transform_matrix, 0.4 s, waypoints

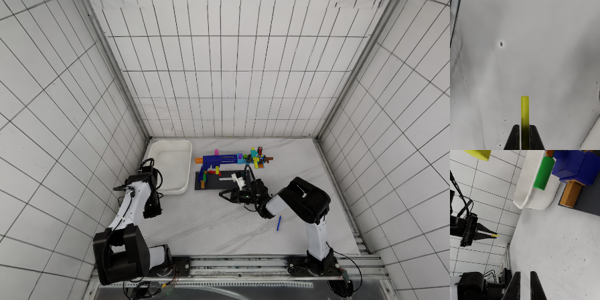R 281 74 92, 18 97 -17, 34 -22 -92, 8. L 184 371 113, -7 17 -98, 92 38 0, 6. Camera -120 61 893, 65 0 -76, 0 -100 0
right matrix: 0.925 0.335 0.180 0.281 -0.109 -0.220 0.969 0.074 0.365 -0.916 -0.167 0.092; gripper: 0.008
left matrix: -0.374 0.925 -0.074 0.184 0.909 0.381 0.167 0.371 0.183 -0.005 -0.983 0.113; gripper: 0.006

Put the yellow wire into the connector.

right matrix: 0.670 0.723 0.170 0.268 0.045 -0.268 0.962 0.075 0.741 -0.637 -0.212 0.115; gripper: 0.014
left matrix: -0.005 0.994 0.105 0.242 0.995 0.015 -0.099 0.251 -0.100 0.104 -0.990 0.173; gripper: 0.000
